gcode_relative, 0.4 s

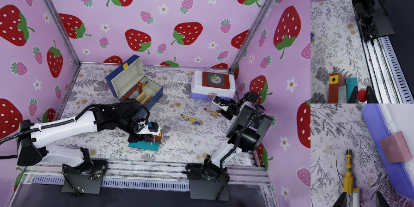R 346 -409 80, 56 32 -76, 79 -48 38, 38. L 86 -19 215, -15 -72 -68, -98 21 0, 11. Camera -194 -42 911, 56 1 -83, 4 -100 1

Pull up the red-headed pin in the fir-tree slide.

T1 G91 G1 X-10.5 Y34.7 Z34.9 A1.5 B8.4 C-0.9 S38.3
T2 G91 G1 X0.0 Y0.0 Z0.0 A0.0 B0.0 C0.0 S0.0
